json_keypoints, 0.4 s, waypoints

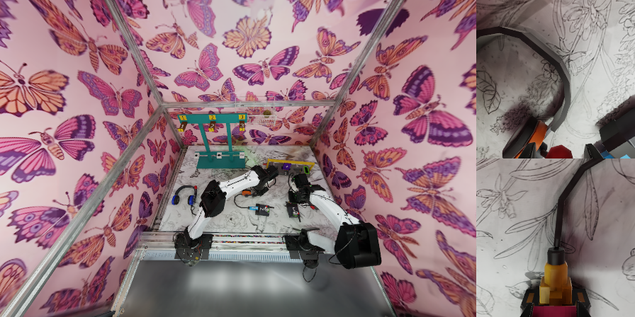R 224 -282 58, 23 0 -97, 0 -100 0, 28. L 268 -65 94, 18 -4 -98, -80 -58 -12, 34. Camera -107 35 872, 63 3 -78, 2 -100 -2
{"right": {"points": [196.2, -281.9, 174.8, 224.0, -257.6, 58.2, 224.1, -305.5, 58.0]}, "left": {"points": [246.6, -60.5, 212.4, 246.1, -80.5, 91.0, 289.8, -48.9, 97.8]}}

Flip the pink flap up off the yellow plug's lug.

{"right": {"points": [158.6, -281.2, 163.1, 226.6, -260.9, 64.1, 225.8, -302.4, 63.7]}, "left": {"points": [247.4, -57.0, 219.8, 245.8, -77.6, 98.4, 290.6, -45.3, 105.0]}}
